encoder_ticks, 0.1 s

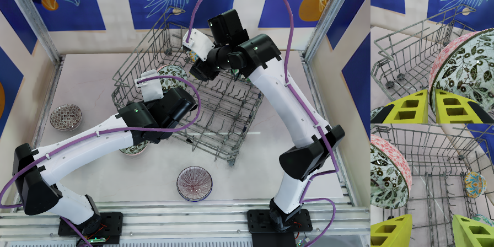R joints 34 101 121 -65 -4 -27, 376 -48 353, 55 44 -71, 79 -54 28, 38. L joints -57 85 80 -44 -58 -54, 312 84 303, 90 18 -41, 26 -96 15, 4. Camera -179 -4 938, 52 0 -86, -2 -100 -1
2431,3197,3422,1314,2007,1741,38,1397,3019,2953,1543,1384,1431,4

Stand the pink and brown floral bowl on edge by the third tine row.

2439,3220,3441,1284,1995,1755,38,1387,3050,2962,1606,1337,1455,0
